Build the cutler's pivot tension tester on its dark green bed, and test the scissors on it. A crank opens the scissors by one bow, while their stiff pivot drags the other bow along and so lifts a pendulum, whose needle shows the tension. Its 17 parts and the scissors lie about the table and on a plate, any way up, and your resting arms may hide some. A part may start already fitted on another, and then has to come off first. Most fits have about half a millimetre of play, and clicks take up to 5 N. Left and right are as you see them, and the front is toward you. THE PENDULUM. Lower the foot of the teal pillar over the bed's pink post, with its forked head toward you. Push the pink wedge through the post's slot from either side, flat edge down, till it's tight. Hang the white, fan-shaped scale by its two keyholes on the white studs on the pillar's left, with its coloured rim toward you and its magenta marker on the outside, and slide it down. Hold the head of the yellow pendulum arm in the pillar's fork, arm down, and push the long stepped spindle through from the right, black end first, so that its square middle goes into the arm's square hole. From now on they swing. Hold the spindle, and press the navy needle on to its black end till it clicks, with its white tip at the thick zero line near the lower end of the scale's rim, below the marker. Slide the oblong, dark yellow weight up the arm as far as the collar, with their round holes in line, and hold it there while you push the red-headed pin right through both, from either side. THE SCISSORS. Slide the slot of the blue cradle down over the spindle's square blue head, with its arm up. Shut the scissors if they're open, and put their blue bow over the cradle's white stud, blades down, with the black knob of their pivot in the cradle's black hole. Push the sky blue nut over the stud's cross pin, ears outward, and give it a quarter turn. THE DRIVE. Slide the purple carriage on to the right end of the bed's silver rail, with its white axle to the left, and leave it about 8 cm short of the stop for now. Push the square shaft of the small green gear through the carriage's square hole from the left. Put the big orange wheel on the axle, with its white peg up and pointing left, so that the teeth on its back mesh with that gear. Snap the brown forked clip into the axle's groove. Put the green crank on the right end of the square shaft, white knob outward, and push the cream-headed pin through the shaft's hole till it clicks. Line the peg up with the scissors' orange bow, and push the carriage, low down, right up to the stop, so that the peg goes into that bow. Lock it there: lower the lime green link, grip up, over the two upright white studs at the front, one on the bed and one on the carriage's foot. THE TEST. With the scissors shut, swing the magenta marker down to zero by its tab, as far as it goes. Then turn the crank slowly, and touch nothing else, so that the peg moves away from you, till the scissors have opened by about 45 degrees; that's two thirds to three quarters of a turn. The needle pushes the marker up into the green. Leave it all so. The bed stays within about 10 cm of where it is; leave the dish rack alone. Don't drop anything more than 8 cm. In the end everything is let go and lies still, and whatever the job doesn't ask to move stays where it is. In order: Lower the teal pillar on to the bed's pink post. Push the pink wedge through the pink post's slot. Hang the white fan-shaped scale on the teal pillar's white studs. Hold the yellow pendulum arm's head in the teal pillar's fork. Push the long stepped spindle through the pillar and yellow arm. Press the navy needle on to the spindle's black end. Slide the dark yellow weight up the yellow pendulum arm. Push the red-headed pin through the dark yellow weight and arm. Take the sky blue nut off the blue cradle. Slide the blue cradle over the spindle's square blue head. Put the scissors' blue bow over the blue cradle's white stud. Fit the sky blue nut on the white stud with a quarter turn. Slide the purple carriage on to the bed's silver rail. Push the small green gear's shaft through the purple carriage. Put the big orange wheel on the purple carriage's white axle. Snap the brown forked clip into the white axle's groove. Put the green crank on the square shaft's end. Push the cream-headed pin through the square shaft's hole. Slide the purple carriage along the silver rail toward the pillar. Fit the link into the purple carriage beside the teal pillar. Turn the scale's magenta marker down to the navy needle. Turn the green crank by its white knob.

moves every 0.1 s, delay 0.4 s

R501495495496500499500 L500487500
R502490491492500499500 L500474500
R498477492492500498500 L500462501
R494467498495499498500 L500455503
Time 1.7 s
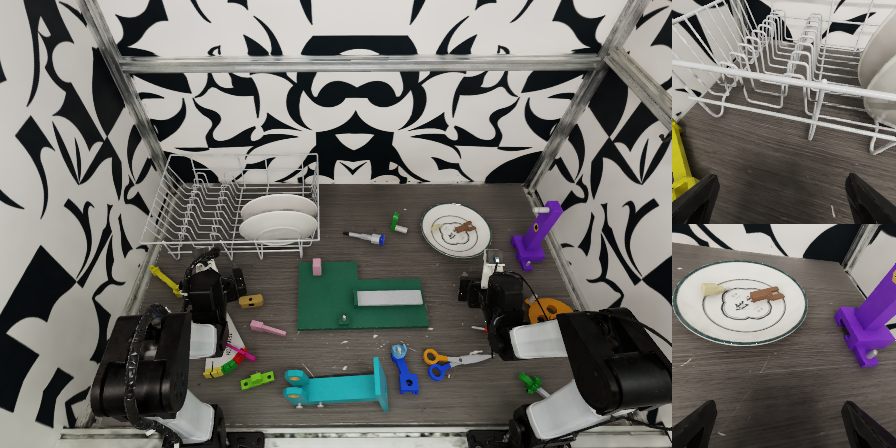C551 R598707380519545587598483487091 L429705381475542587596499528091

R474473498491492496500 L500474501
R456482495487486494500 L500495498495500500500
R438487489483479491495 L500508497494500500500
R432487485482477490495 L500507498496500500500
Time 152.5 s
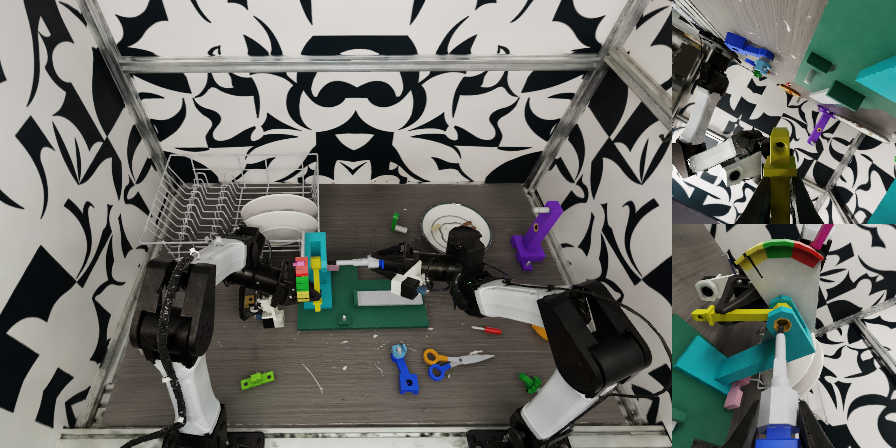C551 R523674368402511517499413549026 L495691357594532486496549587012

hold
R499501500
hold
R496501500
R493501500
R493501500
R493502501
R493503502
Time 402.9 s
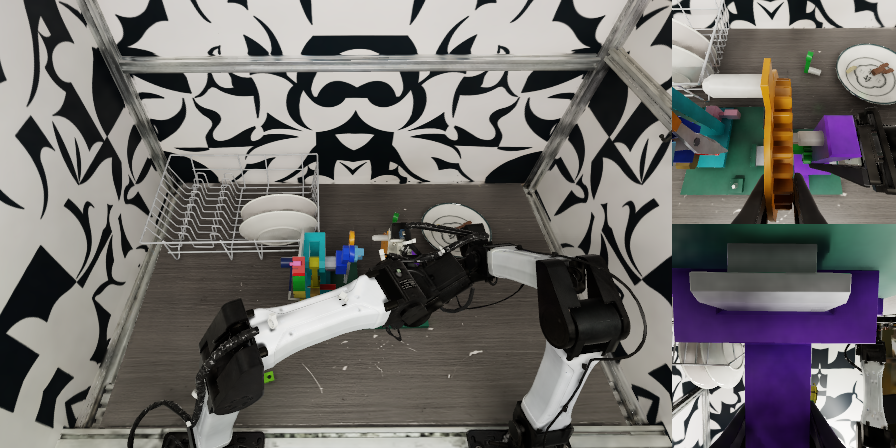C551 R543699368408538497503500400036 L533669359498566575600500503015

L510501498
L510501499
L510501498
L510501498
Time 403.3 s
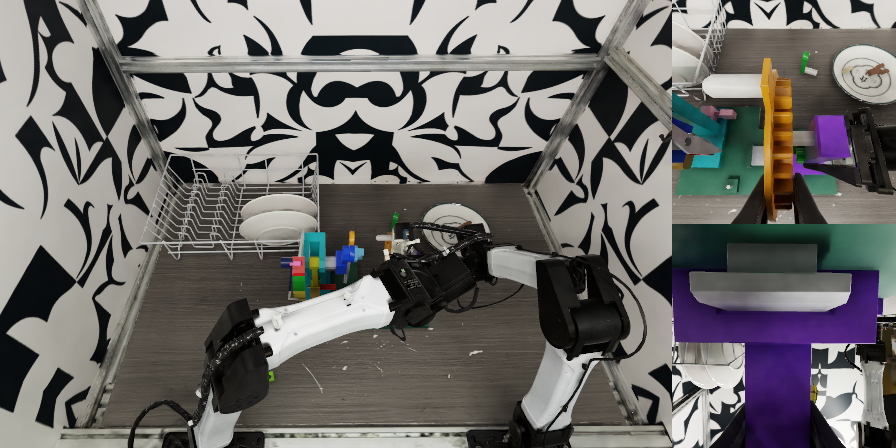C551 R543699368408538497503500400036 L535669359499566575600499503015

L509501498
L511501498
L512501498500501497490
L514501498500501497490
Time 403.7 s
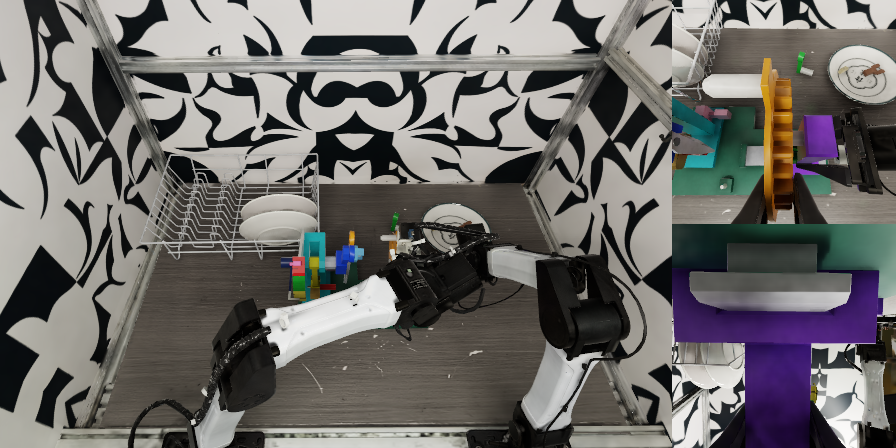C551 R543699368408538497503500400036 L537669360499566575600499503015

L515501498500501496490
L516501498499502496490
L515501498499502495490
L515501498499502495490
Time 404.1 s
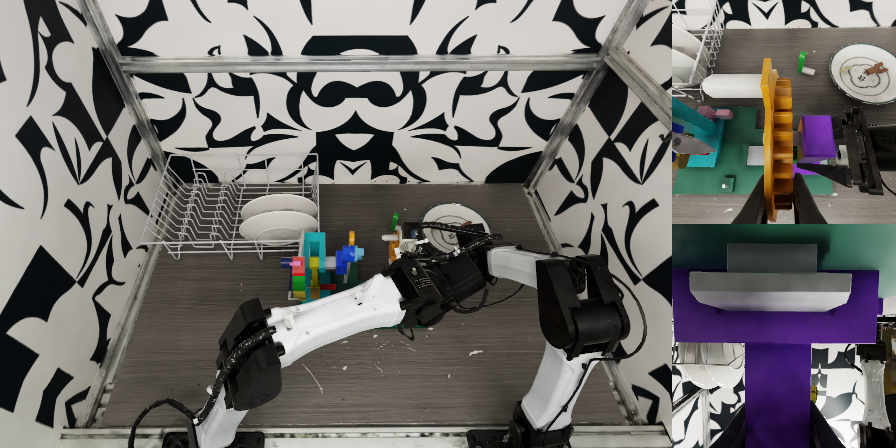C551 R543699368408538497503500400036 L538669360497566575600501503015

L515501498499502494490
L515501498499502494490
L514501498499502494490
L515501498499502494490
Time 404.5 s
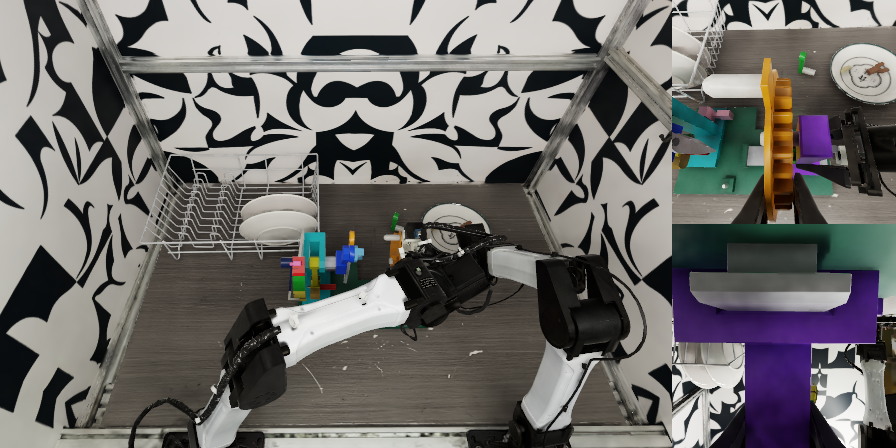C551 R543699368408538497503500400036 L538669360496566575600502504015

L515501498499502494490
L514501498499502494490
L514501498499502494490
L513501498499502494490
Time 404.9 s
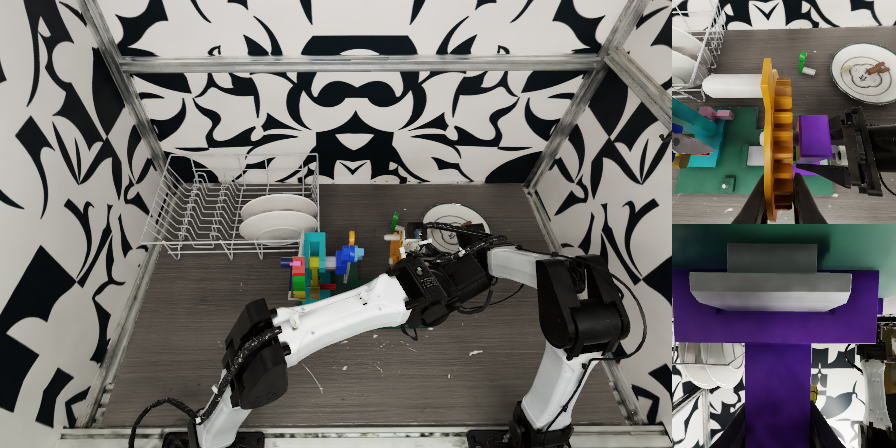C551 R543699368408538497503500400036 L538669360496566575600503504015

L512501498499502494490
L512500498499502494490
L512500499499502494490
L509499498500502496490
L506497498501502497490
L506497498501502497490
L507498498501502497490
L507498498500502497490
L507498498500502497490
L507498498500502497490
L507498498500502497490
L506498498501502497490
L506497498501502497490
L506498498501502497490
L506498498501501497490
L506500499500501496490
L506501499499502495490
L506500499496502495490
L506499500493502496490
L507499500492502495490
L507499500491502495490
L507500499497502495490
L508502498502502495490
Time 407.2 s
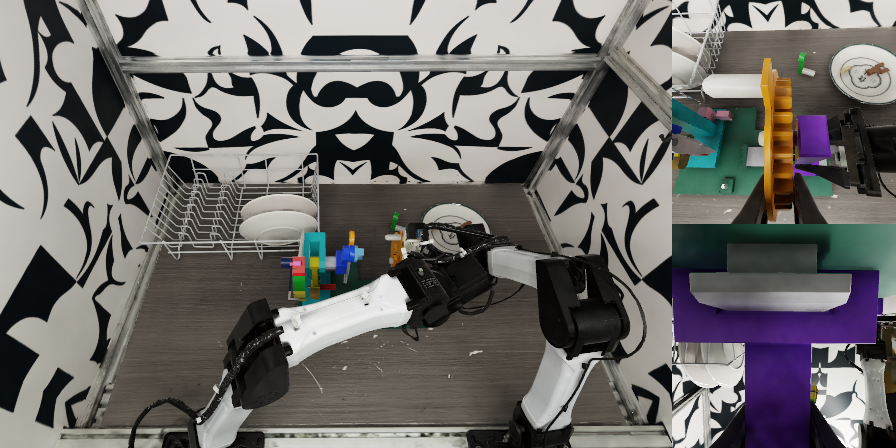C551 R543699368407538497503500400036 L539669360495566575600503504015

L508503497506501495490
L507504497508501495490
L503503498506501497490
L503503498504502498490
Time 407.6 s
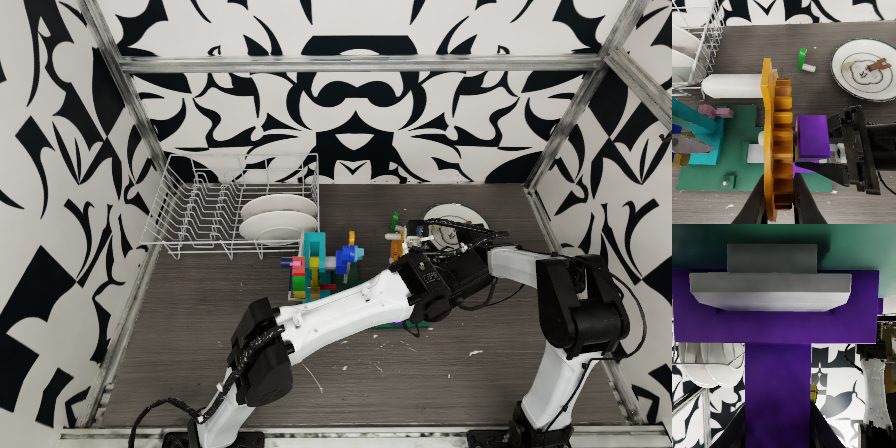C551 R543699368407538497503500400036 L539669360495568574600503504015

L504501499498502498490
L504499500493502498490
L505499500492502498490
L505499500493502498490
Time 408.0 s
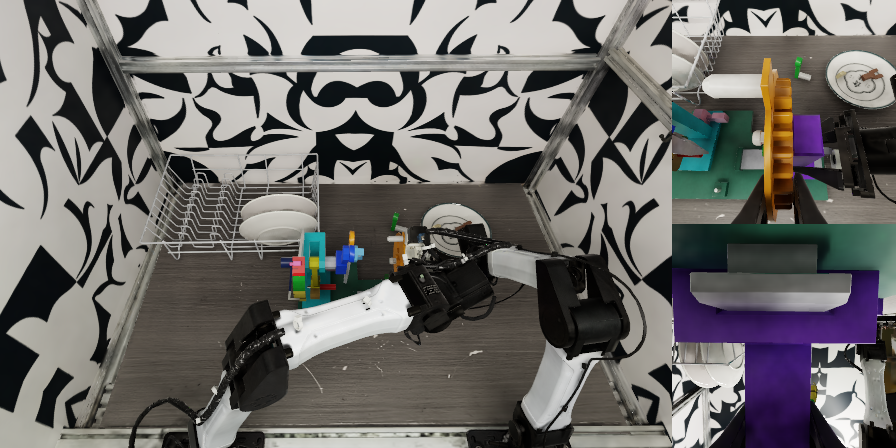C551 R543699368407538497503500400036 L540669359497562578600500504015

L505500499496502497490
L505500499497502497490
L505500499498502497490
L505501499498502497490
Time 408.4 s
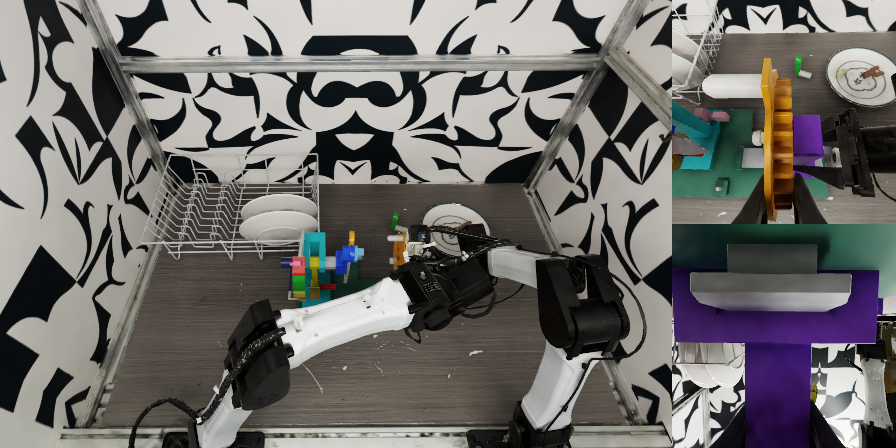C551 R543699368407538497503500400036 L540669360496564577600501504015

L505500499498502497490
L505500499498502497490
L505501499498501497490
L505501499498501497490
L503501499499501499490
L500501500500500500490
L500501500500500500519
L500501500500500500519
L500502499499500501515
L492503500499499504500
L492503500499499504500
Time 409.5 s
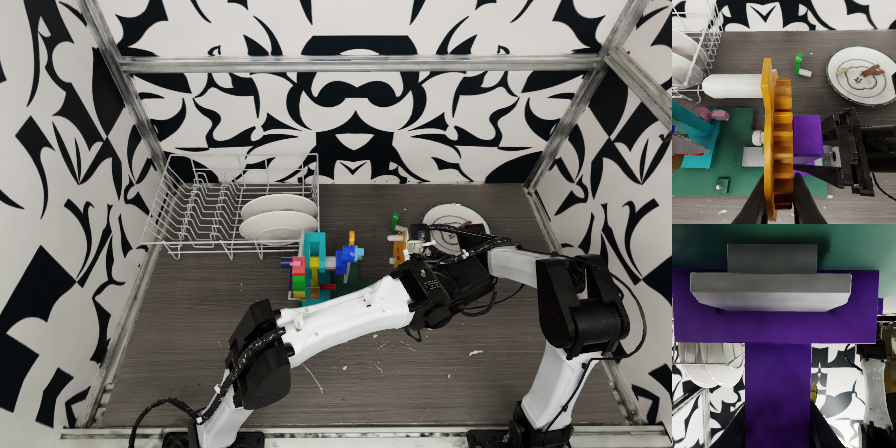C551 R543699368407538497503500400036 L541669360497565576600501504016

L492503500499499504500
L492503500499499504500
L493503500499500504500
L493503500499500504500
L493503500499500504500
L493502500499499504500
L494502500500499503500
L495501501
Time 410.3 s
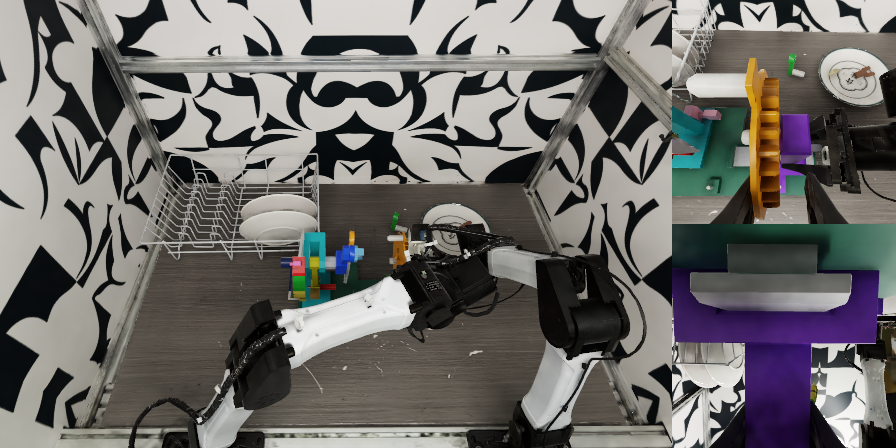C551 R543699368407538497503500400036 L543669359500565576600497503033

L497499502
L497500502
L498499501
L498499501
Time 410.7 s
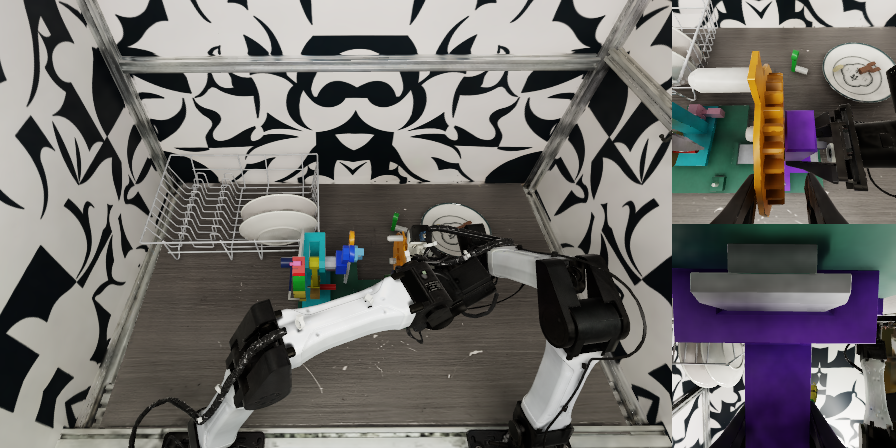C551 R543699368407538497503500400036 L542670359498566575600500503033

L498499501
L498499501
L498499501
hold
R500501500500501499519
R500501500500501499519
R500500500500500500515
R499498497
R499498496
